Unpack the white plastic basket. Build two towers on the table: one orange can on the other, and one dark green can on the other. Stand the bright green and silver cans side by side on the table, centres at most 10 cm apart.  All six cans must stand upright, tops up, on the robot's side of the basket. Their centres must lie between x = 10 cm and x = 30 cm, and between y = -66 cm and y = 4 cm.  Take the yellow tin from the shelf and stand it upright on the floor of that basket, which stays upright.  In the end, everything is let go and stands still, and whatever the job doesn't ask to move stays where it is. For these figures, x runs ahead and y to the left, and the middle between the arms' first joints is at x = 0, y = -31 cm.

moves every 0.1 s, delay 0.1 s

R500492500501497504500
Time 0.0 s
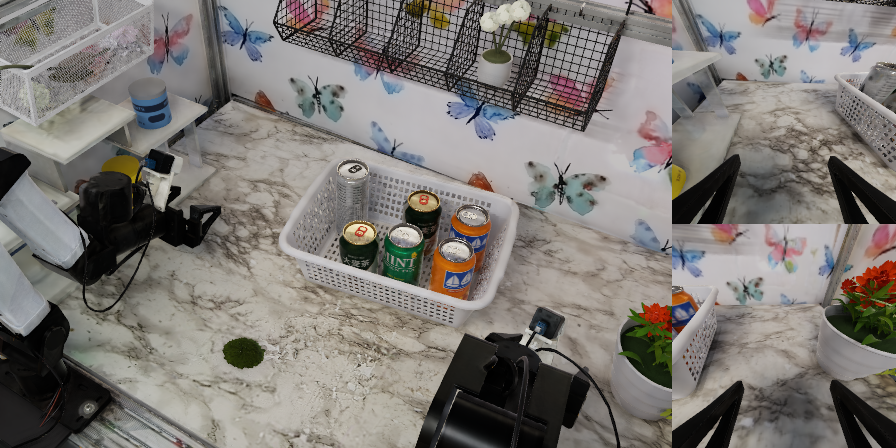C544 R576688377563528572576494435093 L440685456556527579582497443093

R499485500502495509500
R497471503499490511500
R497463507495486511500
R490470513489481511500
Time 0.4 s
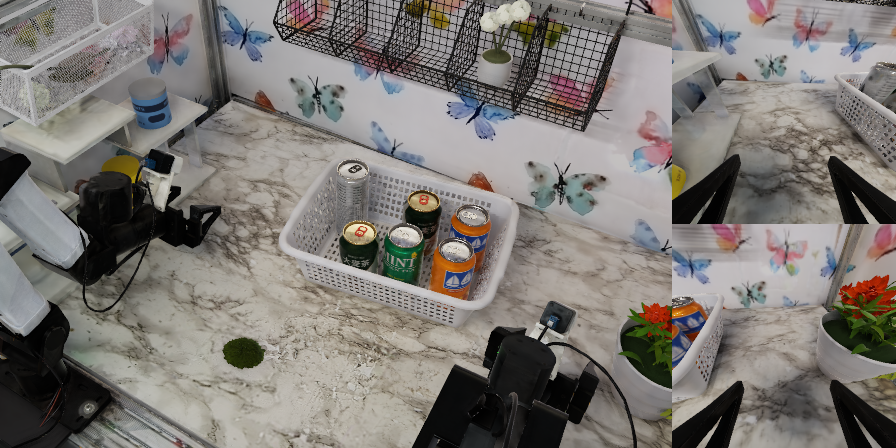C544 R577678378558528576580500440093 L440685456556527579582497443093

R483485514482478513500
R475504518477475513500
R471511519477475512500
R470512522478475510494
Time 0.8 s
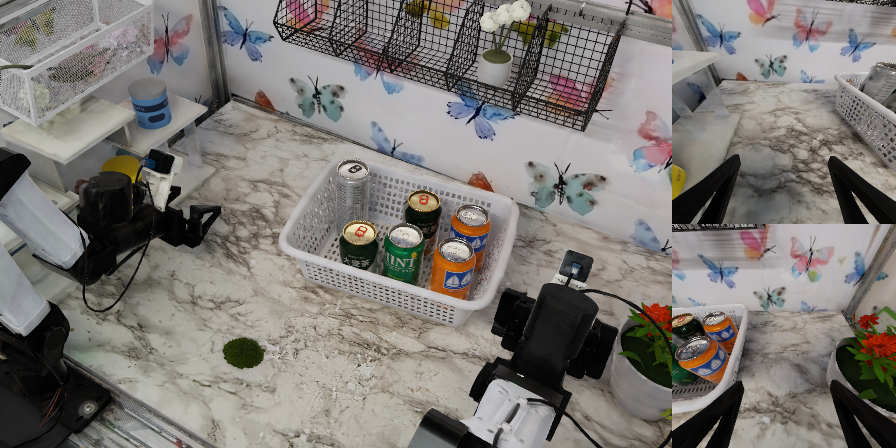C544 R574669384539543582590501457093 L440685456556527579582497443093

R470513523478476508494
R469509525479475506495
R468505526481475505500
R469503525481475503500
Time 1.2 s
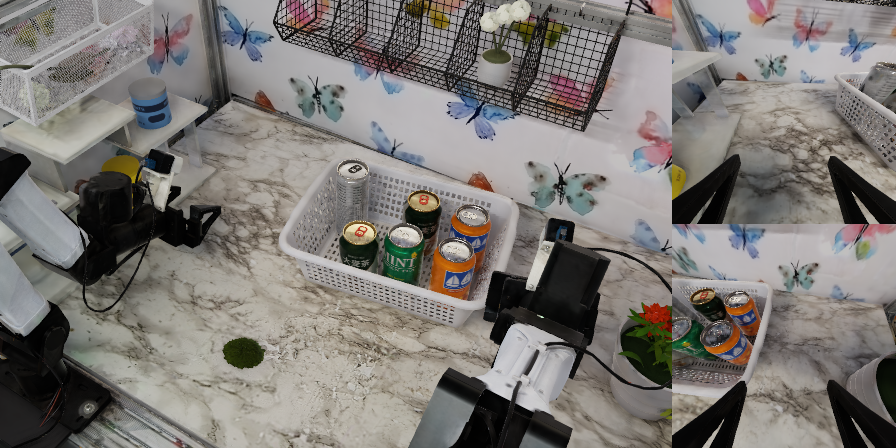C544 R568671393518561578597502476087 L440685456556527579582497443093

R469504524481475503500
R469504522481475502495
R469504521481475501495
R469504520481476500495
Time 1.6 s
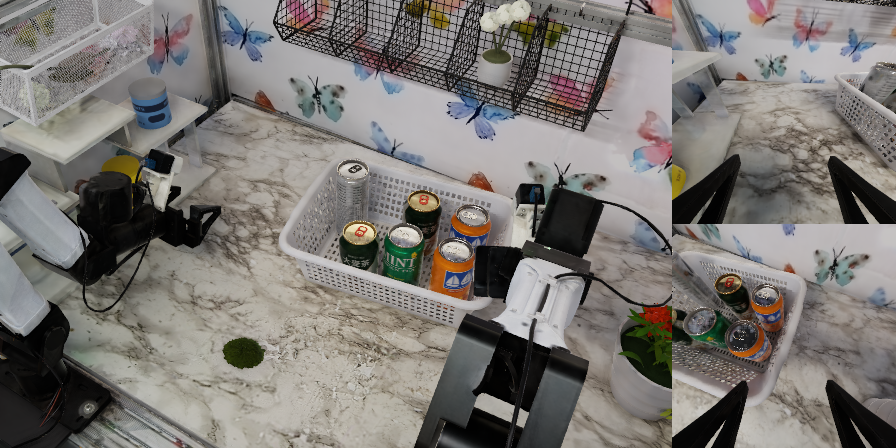C544 R562670402503571570600501495083 L440685456556527579582497443093

R469503519481476499500
R475505509485482500500
R478505505486483500500
R480506503486485500500
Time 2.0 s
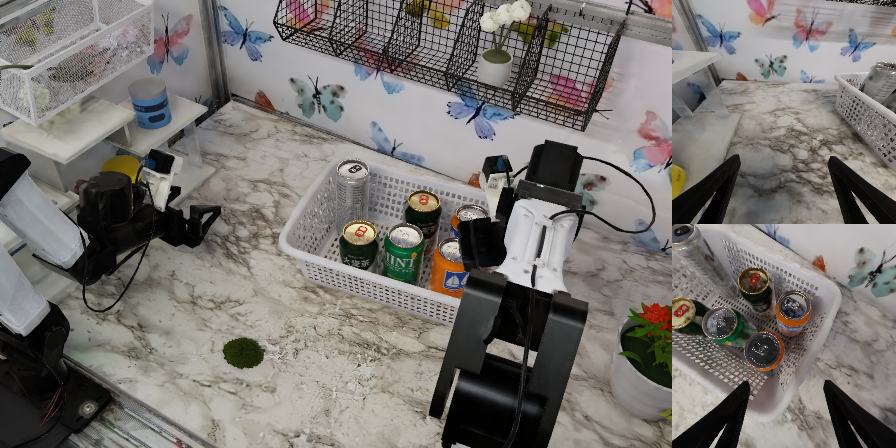C544 R556670410491582557599500516080 L440685456556527579582497443093

R483503505489487500500
R483504505490488500500
R484505501490489499500
R488503501492491499500
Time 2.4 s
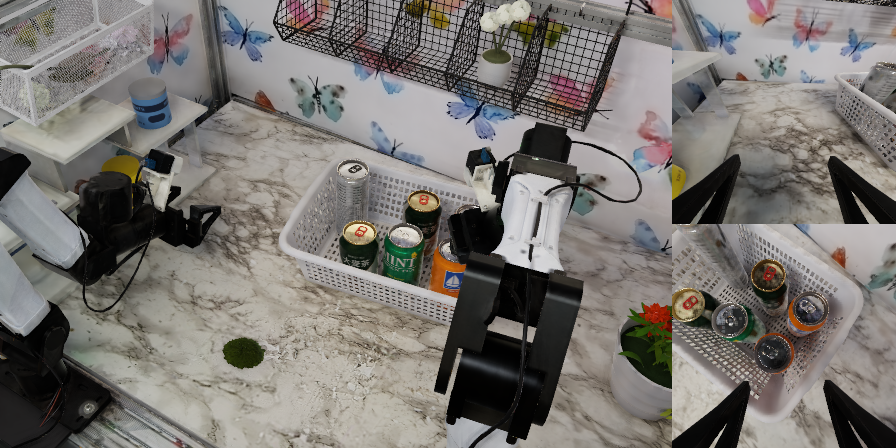C544 R553670413487586550597501525080 L440685456556527579582497443093

R488503502493491499500
R489504501493492499500
R490503503493492498500
R491504501494493499500
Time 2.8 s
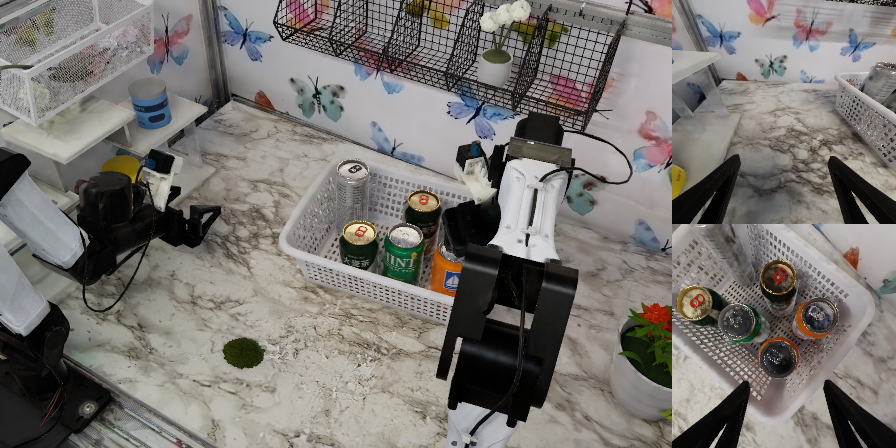C544 R551669416484588545595501532080 L440685456556527579582497443093

R491504500493493499500
R491504501493493498500
R492504502494493498500
R492505499495495499500
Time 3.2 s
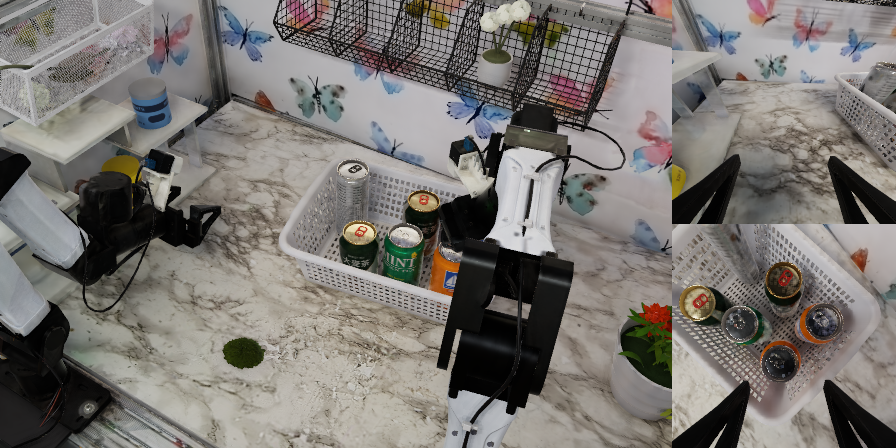C544 R549669418483589542593501536080 L440685456556527579582497443093

R493505496495496499500
R495504496496497499500
R496504498497497499500
R496504499497497499500
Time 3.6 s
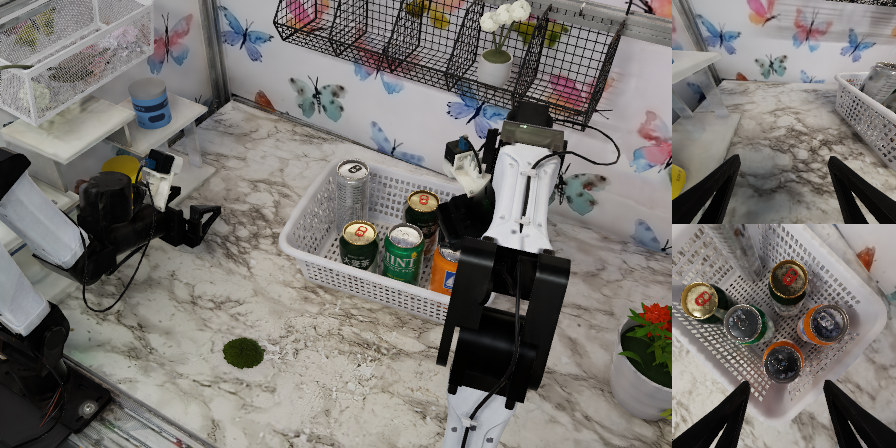C544 R549669417483590539593501538080 L440685456556527579582497443093

R496503499498498500500
R497502499
hold
hold
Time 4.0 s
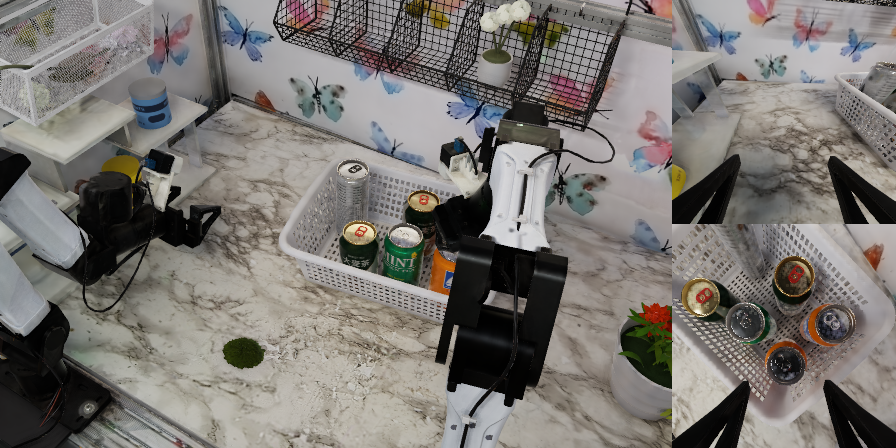C544 R548670417482591537592502539080 L440685456556527579582497443093

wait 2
R499508502
R498517505
R497528506
R497536507
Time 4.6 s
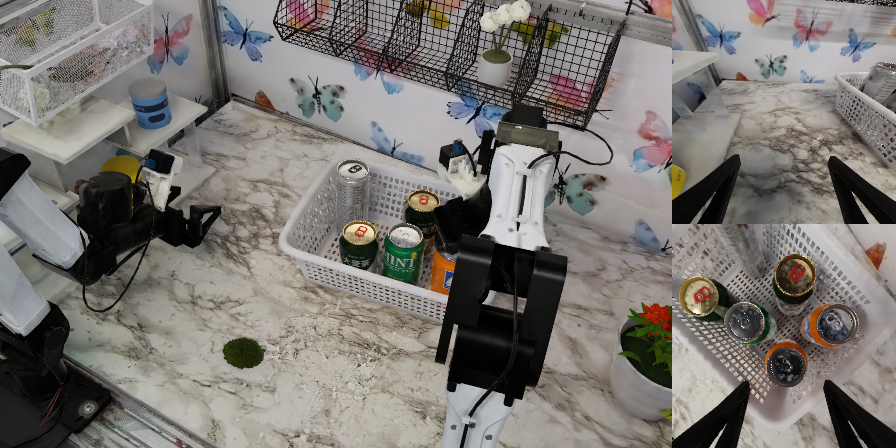C544 R547673417482591537592502540080 L440685456556527579582497443093

R497539507
R499538509
R500533509
R500529509
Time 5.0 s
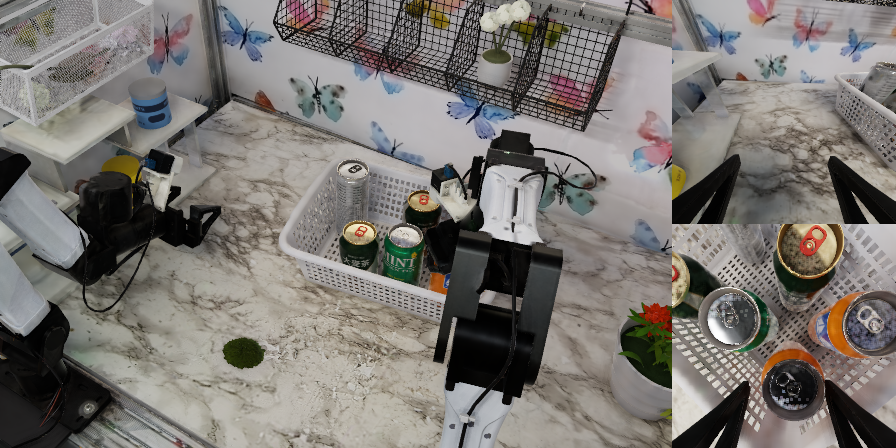C544 R546685417481592535591503541080 L440685456556527579582497443093

R501519508
R501511506
R501505504501502500471
R500505502500502500471
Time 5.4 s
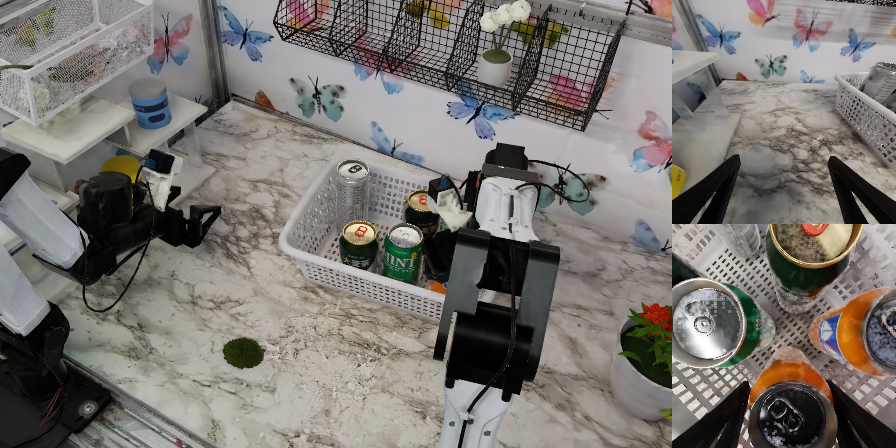C544 R546688419482591537591502541073 L440685456556527579582497443093

R499505500500502501484
R499505500500501501486
R499505500500501501486
R499505500500500500486
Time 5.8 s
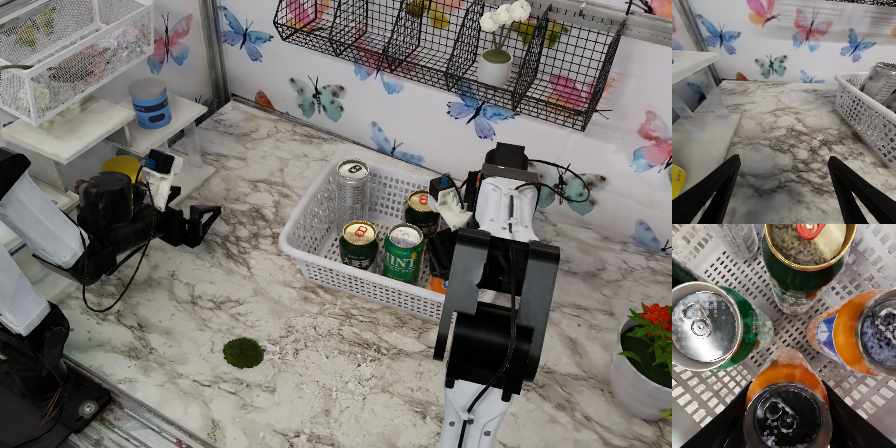C544 R546688419482591537592501540065 L440685456556527579582497443093

R499495502
R498485504
R497465498500502500490
R496446492500503500490
R495425484502505501490
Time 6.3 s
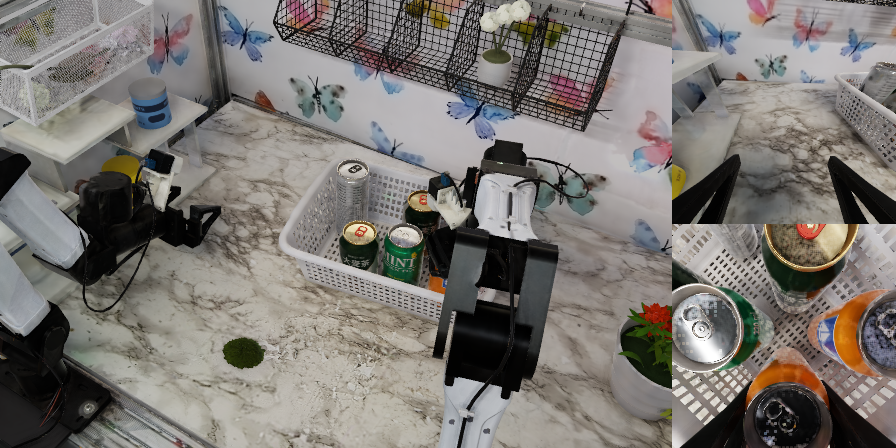C544 R545686418483593533592503539065 L440685456556527579582497443093

R496409480505506500490
R496421483506505500490
R495416477507505499490
R494415472507506499490
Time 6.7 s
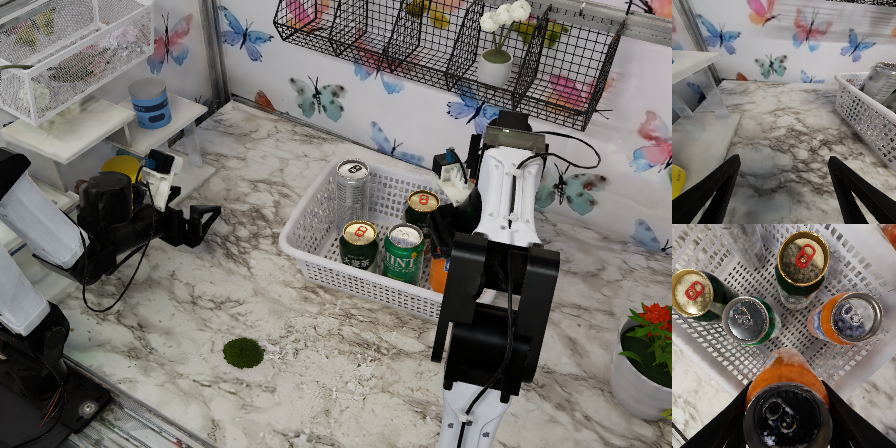C544 R545671414484593533594504534065 L440685456556527579582497443093

R495430476506505499490
R493436470507506499490
R492443464507508499490
R491456456506510499490
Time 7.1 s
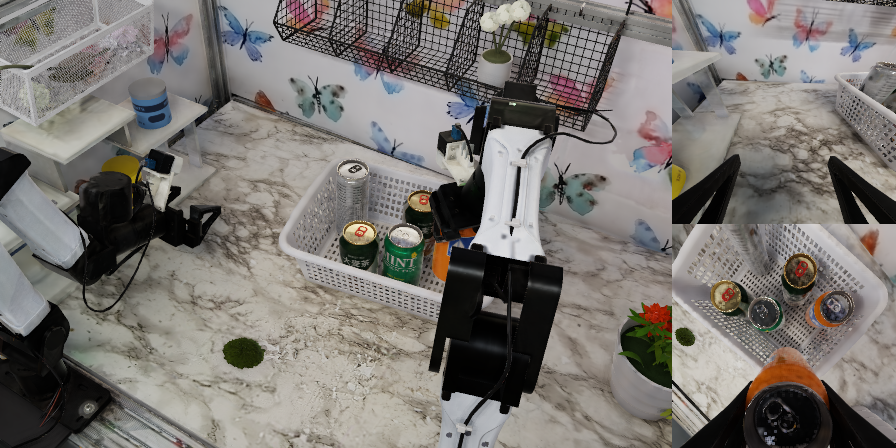C544 R544659408486593534596504529065 L440685456556527579582497443093

R491467451506511499490
R492481452506512499490
R494489459508513498490
R496494466510513498490
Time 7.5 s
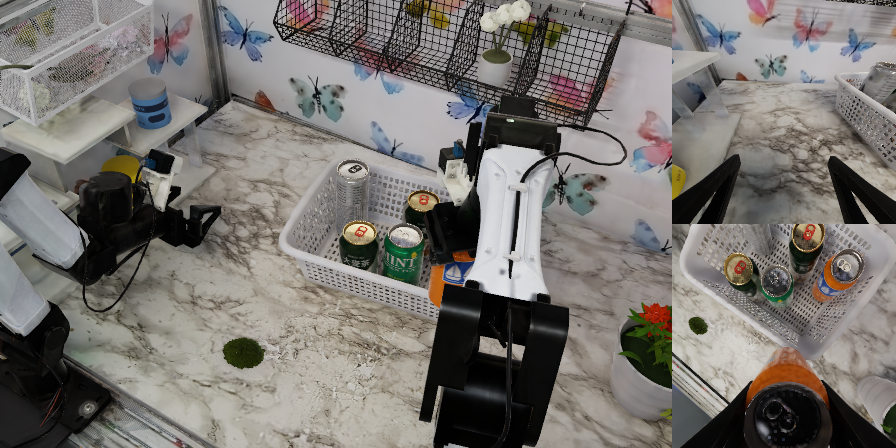C544 R540657392489594531598505520065 L440685456556527579582497443093

R497495470511513497490
R498497474512513497490
R499499476513513497490
R500504480512513497490
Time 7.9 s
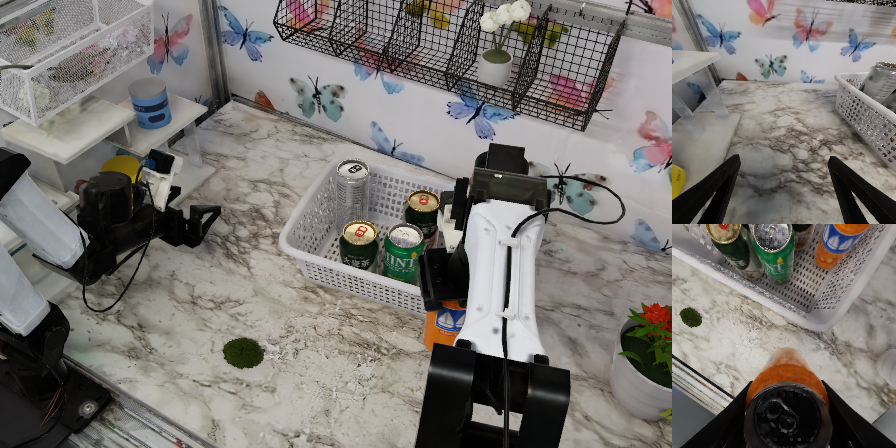C544 R538665377494595531600504507065 L440685456556527579582497443093

R501508483512513497490
R502513491512513497490
R502517495512513497490
R504505504512510497490
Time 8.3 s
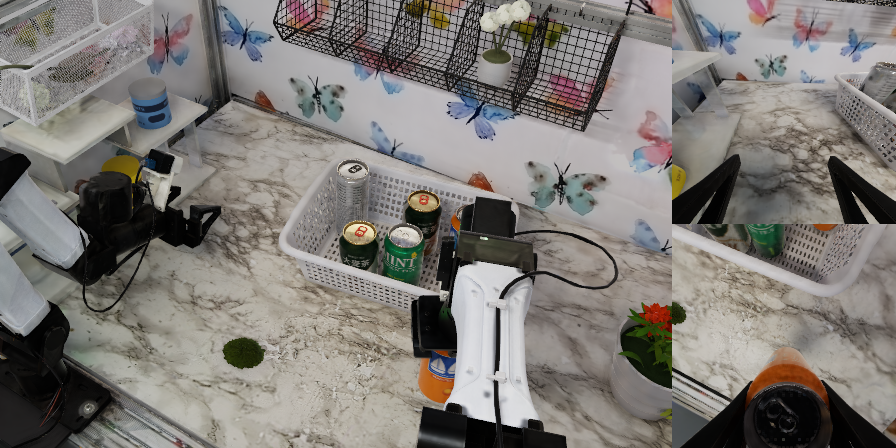C544 R536676367498595531600503496065 L440685456556527579582497443093

R505502510512509496490
R507500515513509496490
R506502513513508496490
R506502511511507497490
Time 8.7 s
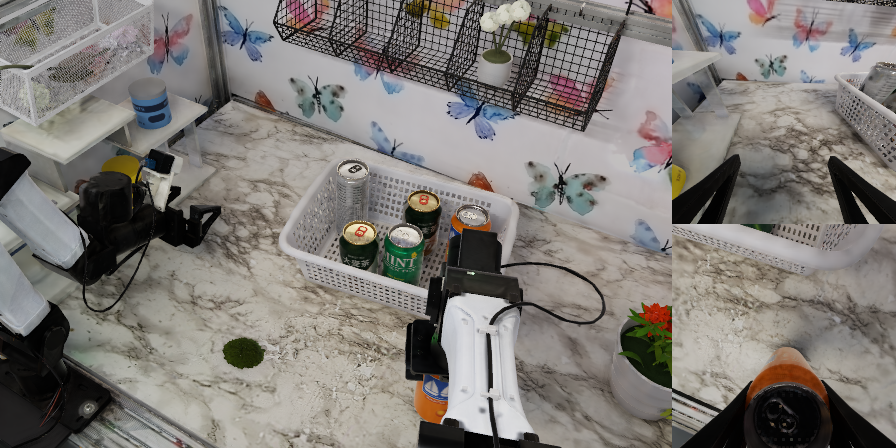C544 R536684366501595532599503488065 L440685456556527579582497443093

R506497513511506497490
R506490516512505497490
R505489516512504497490
R505490514511503497490
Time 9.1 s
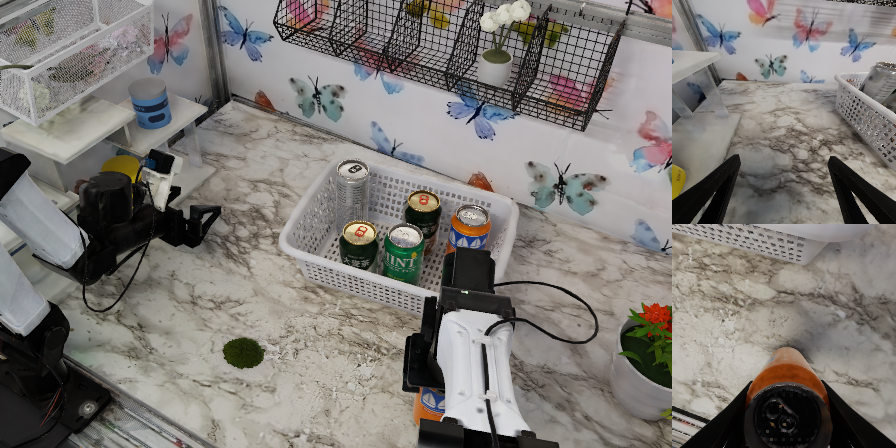C544 R536688366503595532599502485065 L440685456556527579582497443093

R505492512510503497490
R505492512509503497490
R505493511509503497490
R505496509507503497490
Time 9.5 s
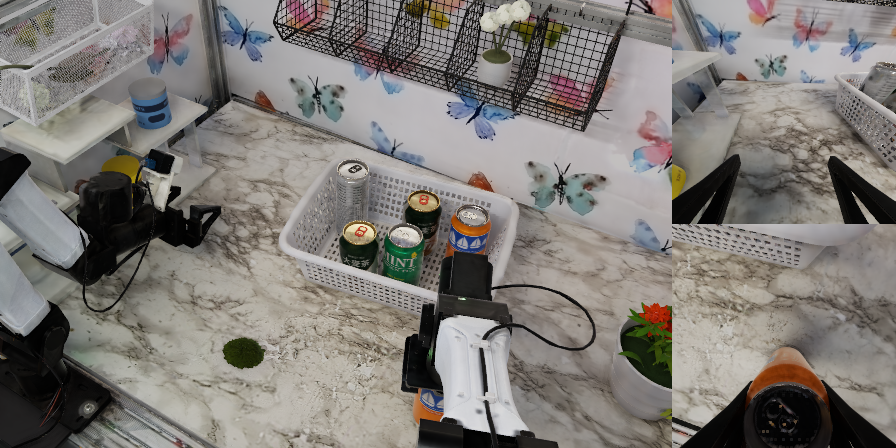C544 R536689367504593535598502483065 L440685456556527579582497443093

R504496507506503498490
R504496505505502498490
R503496504504502498490
R503496502503502498490
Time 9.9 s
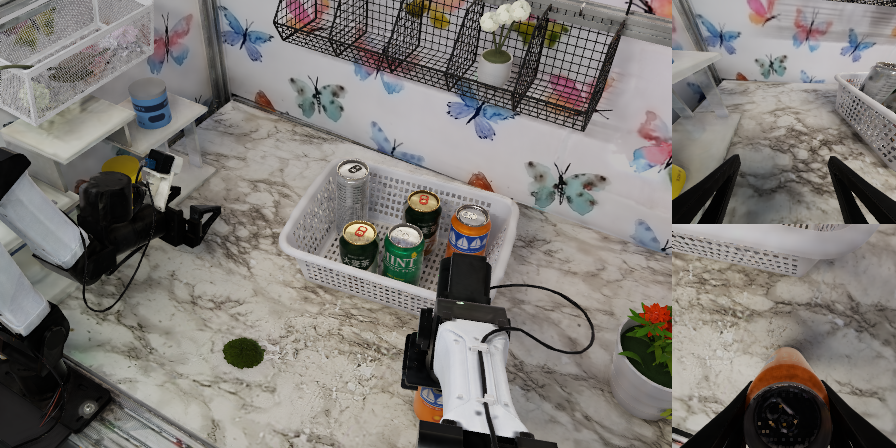C544 R536690369505592538598502481065 L440685456556527579582497443093

R503496502503501498490
R503496501503501499490
R503496501
R503496501
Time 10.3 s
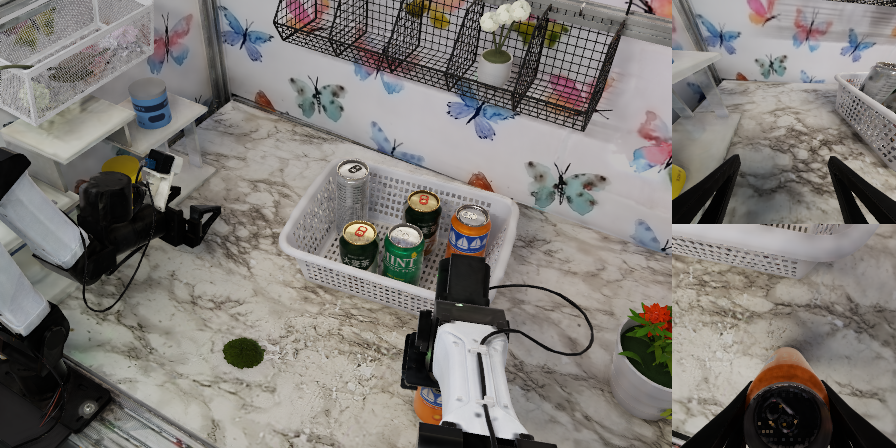C544 R536690369506592540598502481065 L440685456556527579582497443093

R503496501
R503496501
R502496502
R501496502
R501496502
R501496502
R500496502
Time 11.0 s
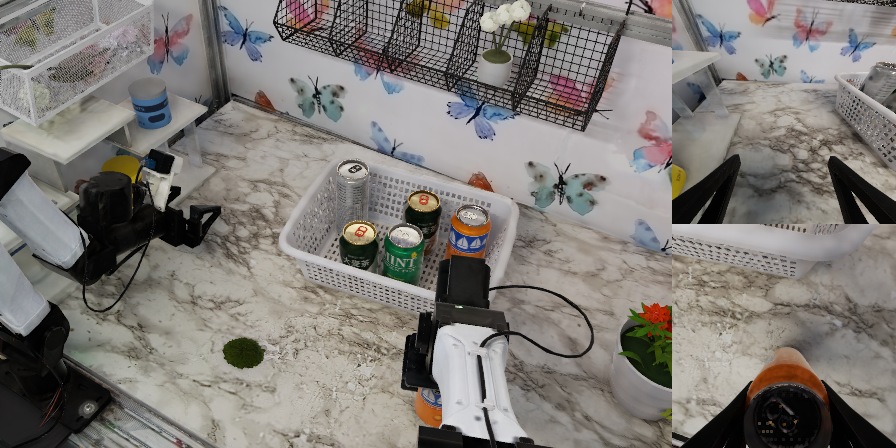C544 R537689369507592540598501481065 L440685456556527579582497443093

R500496502
R500497502
R500498502
R500498502
R500498502500500500520
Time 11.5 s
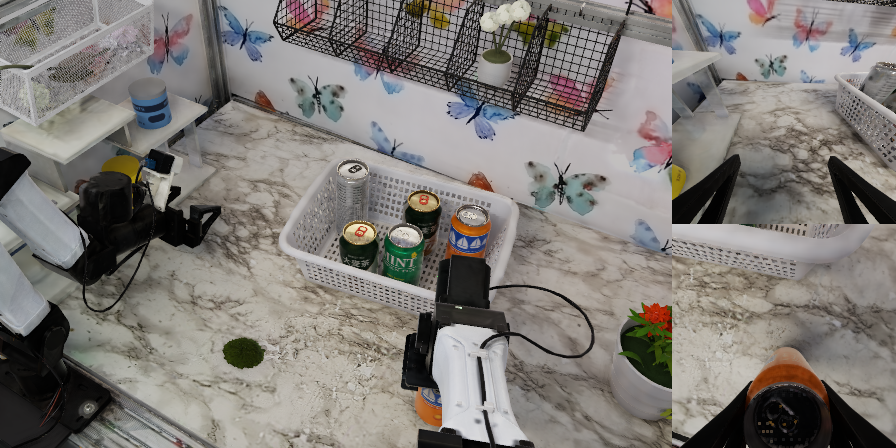C544 R537689369507591540598501481065 L440685456556527579582497443093

R500498502500500500520
R500498502500500500515
hold
R499504497
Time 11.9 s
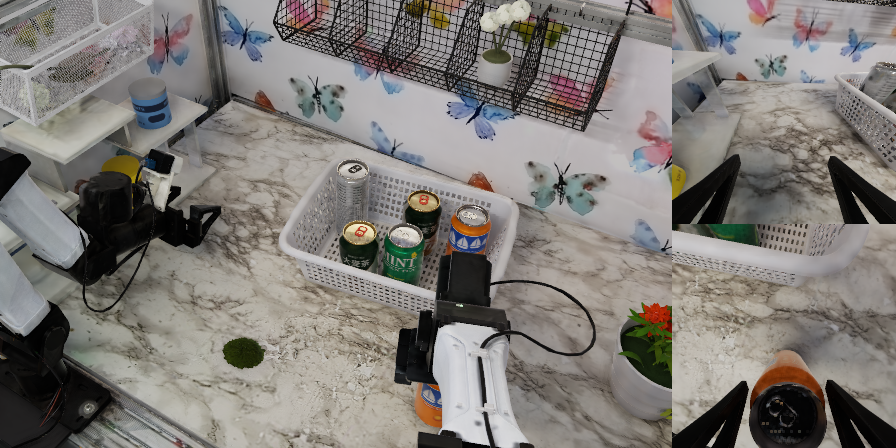C544 R537688370507590542598501481084 L440685456556527579582497443093

R499504497
R499495498498497500500
R499485499499495500500
R498472506501489500500
R496463511503483500500
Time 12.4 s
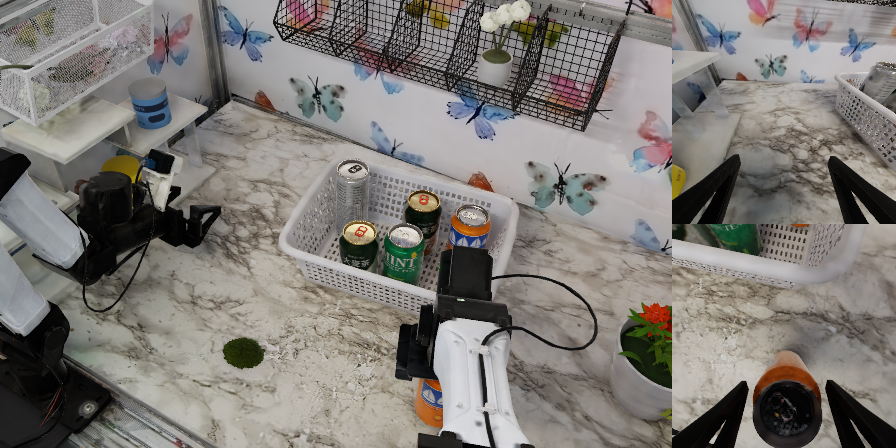C544 R538683371507590544599500483084 L440685456556527579582497443093

R493469519503479501500
R490479525502476501500
R487496530500475502500
R486504534500475502500
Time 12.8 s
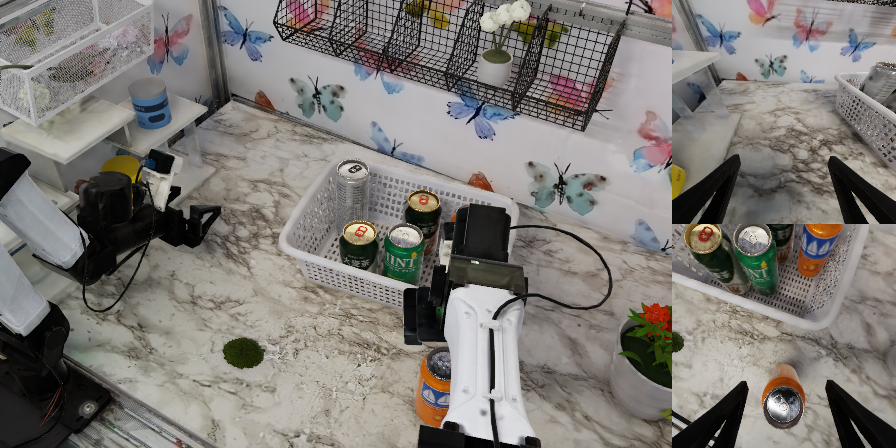C544 R537672381500587550600499501084 L440685456556527579582497443093

R486504537502476502500
R487501541504476503500
R487499544506476503496
R487499545507476503500
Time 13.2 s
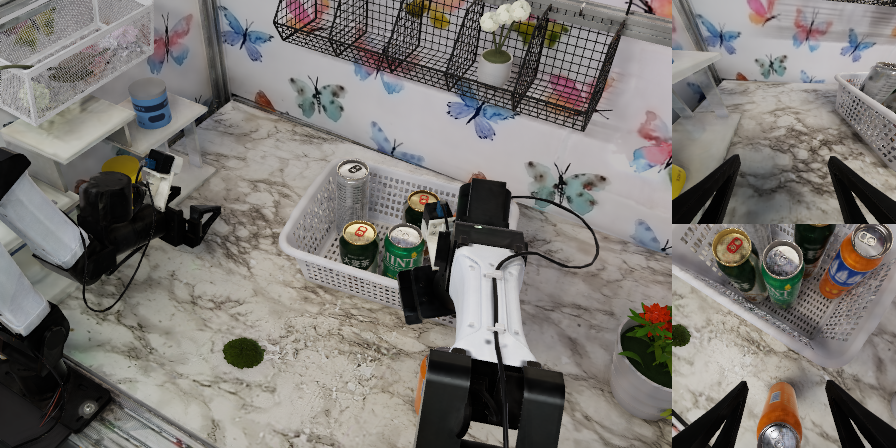C544 R535673391490587549598500519083 L440685456556527579582497443093

R487500544507477504500
R487501543506477504500
R487501543506477505500
R487501541505477505500
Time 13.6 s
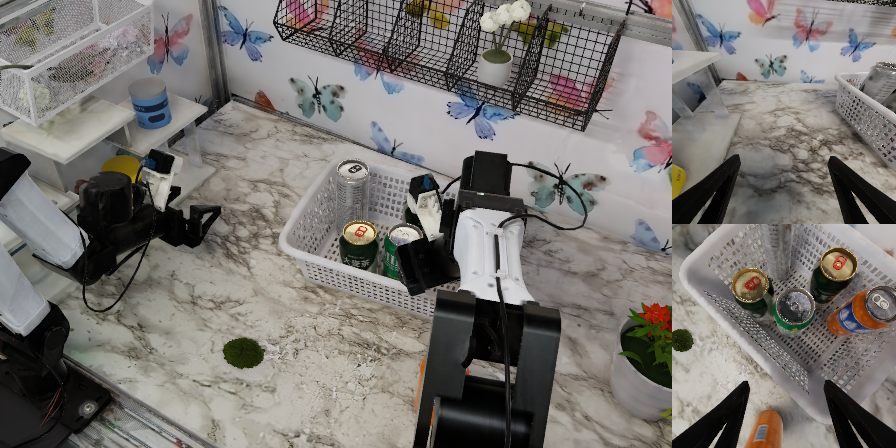C544 R533673405479583551593500538081 L440685456556527579582497443093

R488503526503482505500
R488504520502483505500
R488506514500485505500
R489506514500487505500
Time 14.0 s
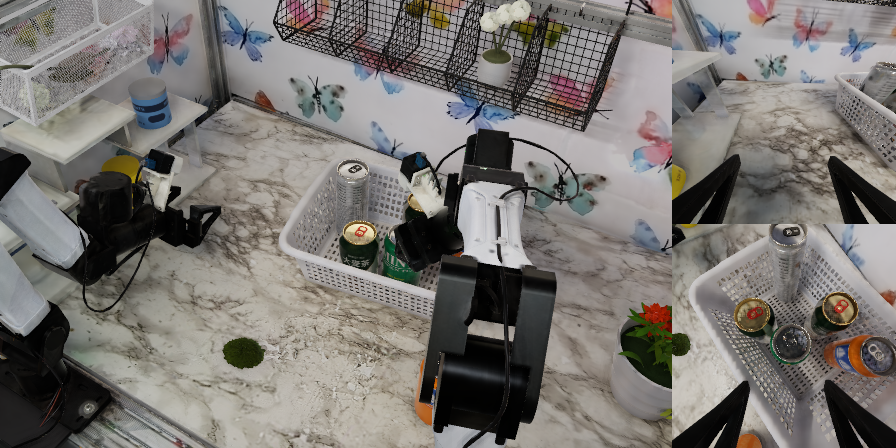C544 R532671417470580552586498552081 L440685456556527579582497443093

R490509511499488505500
R489510508498489505500
R491509504498491505500
R491509503498492505495
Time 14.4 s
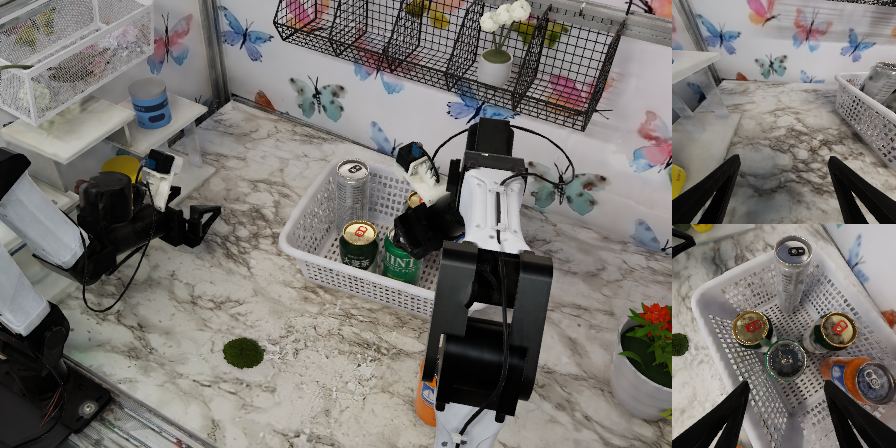C544 R531671422465578551581498559081 L440685456556527579582497443093

R491509502497492505495
R492508505497492504500
R492509505497493504500
R491510503497493505500
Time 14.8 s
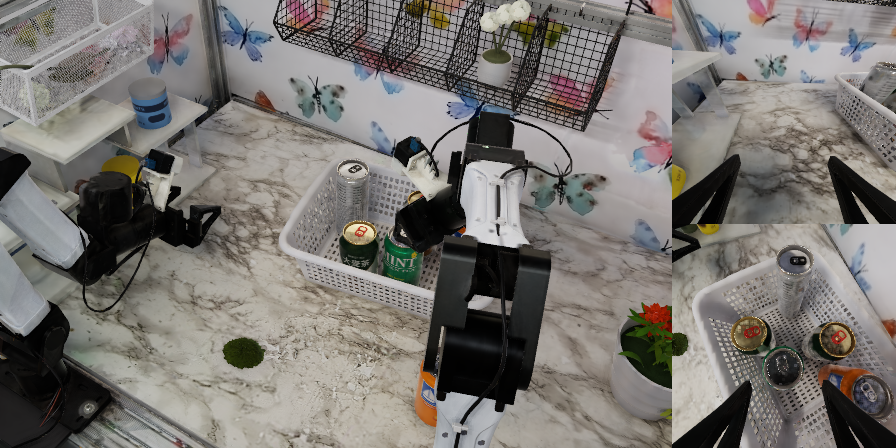C544 R531670426462578550578497563076 L440685456556527579582497443093

R491511502497493505500
R491511500497494505500
R492511498497495505500
R492510496497495505500
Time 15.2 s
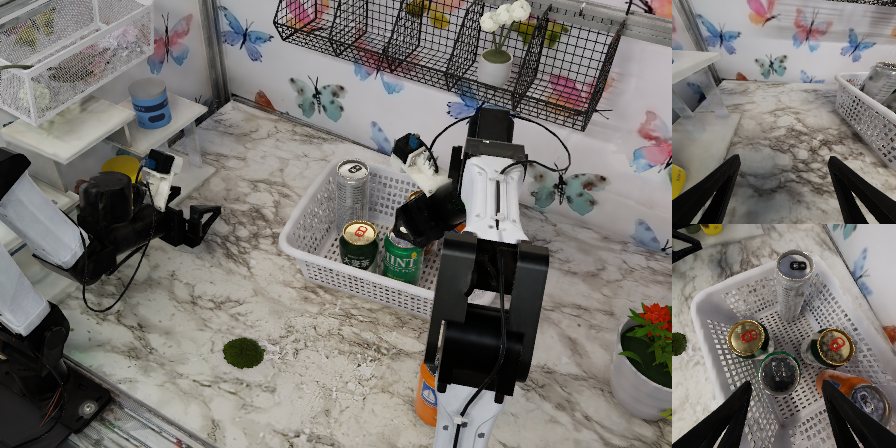C544 R530671427460577549576498565076 L440685456556527579582497443093

R492510496497496504500
R493510496497496504500
R493510497496497504500
R494509497497497504500
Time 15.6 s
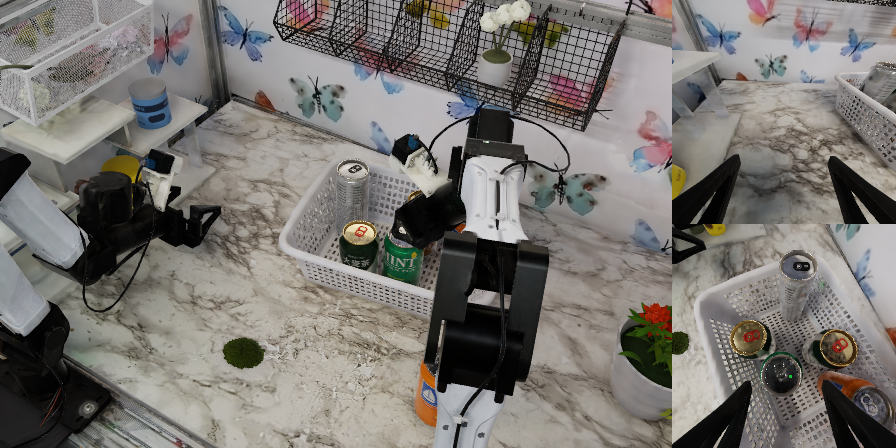C544 R530671427459577548575499566076 L440685456556527579582497443093

R496506498498498503500
R497502498
hold
hold
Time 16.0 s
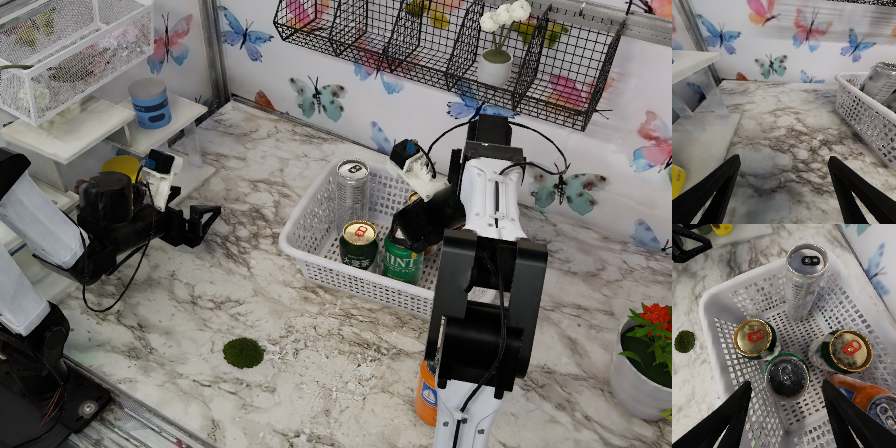C544 R528673426455577546574502568076 L440685456556527579582497443093

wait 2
R500507500
R499514500
R497523502
R496528504
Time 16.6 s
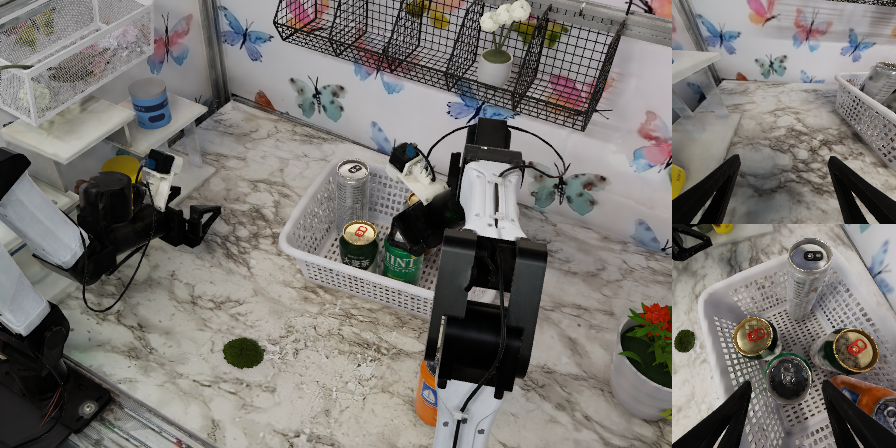C544 R528676426455577545574504568076 L440685456556527579582497443093

R496529507
R497530508
R497528509
R496525508
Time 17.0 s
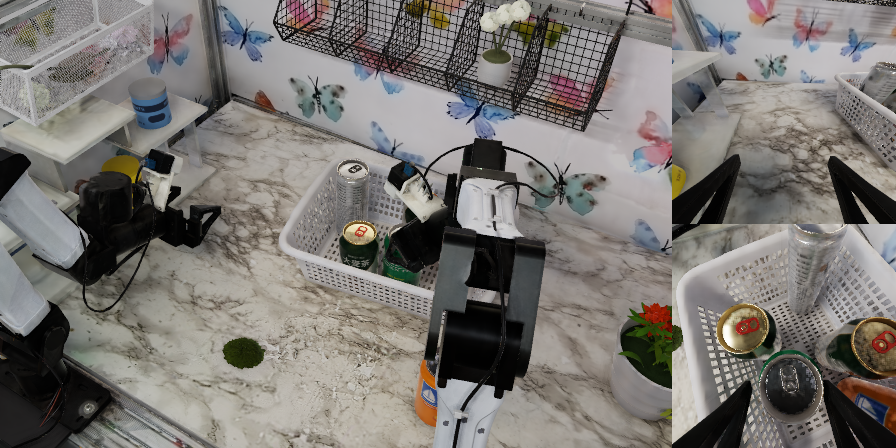C544 R528684426455577545574504568076 L440685456556527579582497443093

R496516508
R496509506
R496505505500500499474
R495505503499500499474
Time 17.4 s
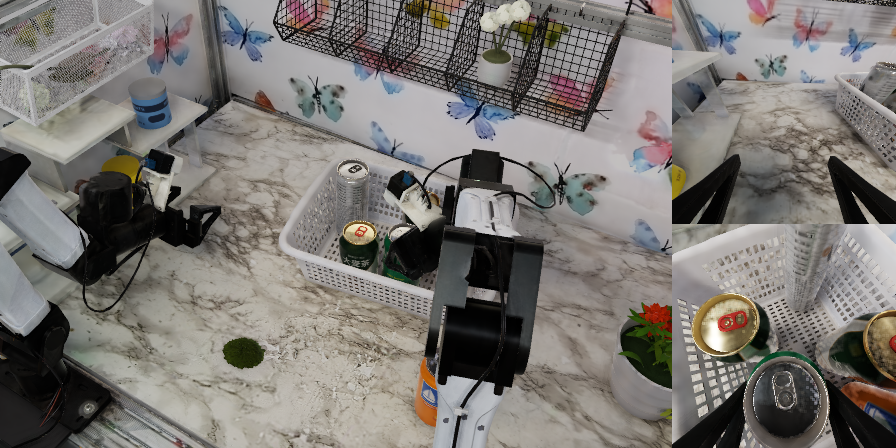C544 R528688427455577546574502568065 L440685456556527579582497443093

R495505502499501499486
R495505502499501499486
R495505502499501499486
R498496504
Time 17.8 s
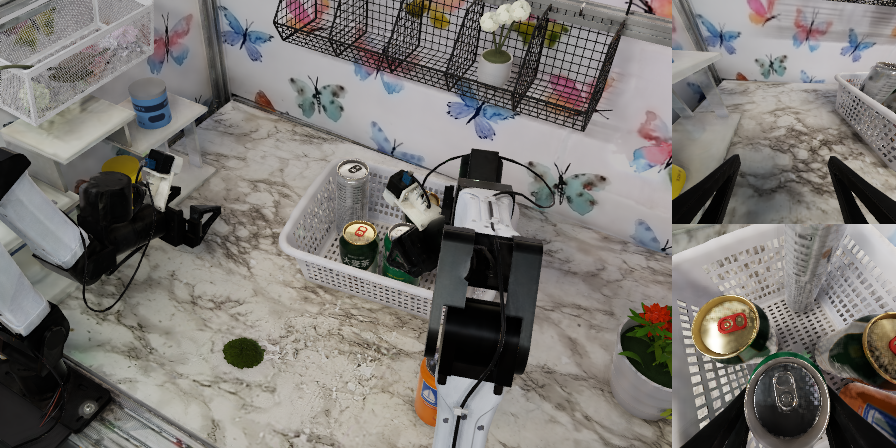C544 R527688427455577546574502568065 L440685456556527579582497443093

R502486505
R504467505
R505448505
R504426504502502500490
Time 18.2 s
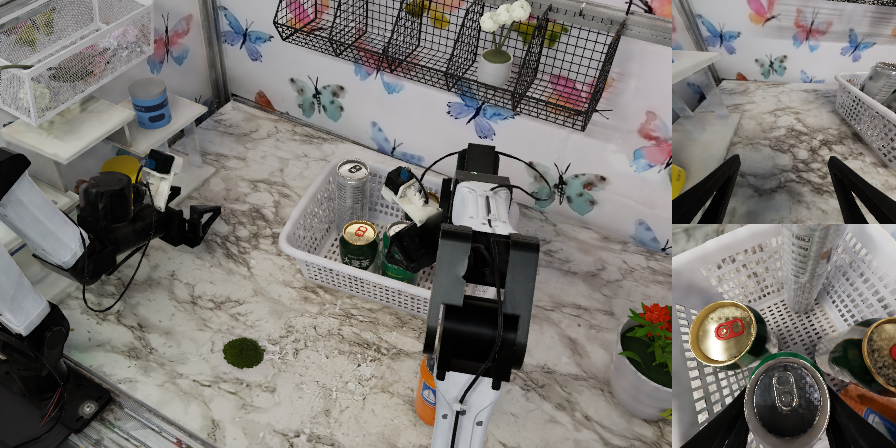C544 R528686428456579542574505567065 L440685456556527579582497443093

R502411502505502500490
R496411495504503501490
R489420487502504501490
R479442477499505502490
